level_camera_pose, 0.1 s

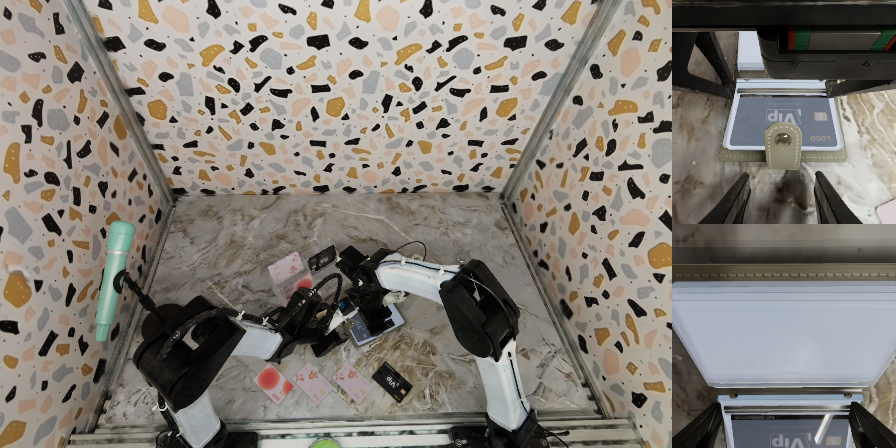R 99 877 426, 1 100 0, 44 0 -90, 91. L 23 867 384, 65 69 32, 45 -1 -89, 44. Camera 893, 1 76 65, 100 -2 0
R525719356501600500544500410091 L506717346565569532545499411044

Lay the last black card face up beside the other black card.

R526718355501600499544499410092 L506717346565569532545499411045
